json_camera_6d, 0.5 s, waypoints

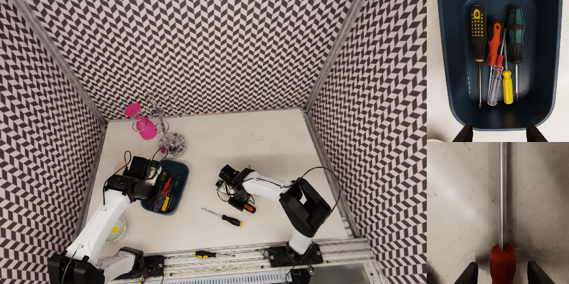R 116 264 990, 3 54 84, 54 -71 44, 43. L -235 202 890, 11 30 95, 96 21 -18, 48. Camera 993, -3 -55 -84
{"right": {"position": [0.116, 0.264, 0.990], "rotation": [-0.838, -0.443, 0.318, 0.545, -0.714, 0.440], "gripper": 0.043}, "left": {"position": [-0.235, 0.202, 0.890], "rotation": [0.251, -0.930, 0.269, 0.962, 0.208, -0.179], "gripper": 0.048}}

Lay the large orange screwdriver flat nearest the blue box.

{"right": {"position": [0.115, 0.265, 0.993], "rotation": [-0.837, -0.442, 0.322, 0.546, -0.712, 0.442], "gripper": 0.039}, "left": {"position": [-0.235, 0.202, 0.891], "rotation": [0.249, -0.930, 0.269, 0.962, 0.207, -0.177], "gripper": 0.050}}
